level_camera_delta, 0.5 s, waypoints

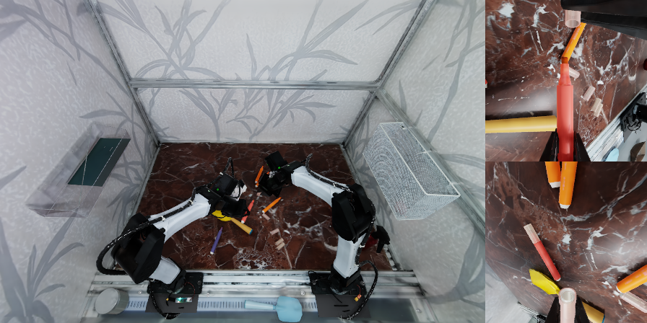R 87 793 463, -47 87 11, 77 47 -43, 14. L 19 777 352, 60 79 9, 78 -56 -28, 14. Camera 884, 1 78 63, 100 -1 0

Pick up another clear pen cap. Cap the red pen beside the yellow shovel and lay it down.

R495494499502500501486 L502497500500501498486
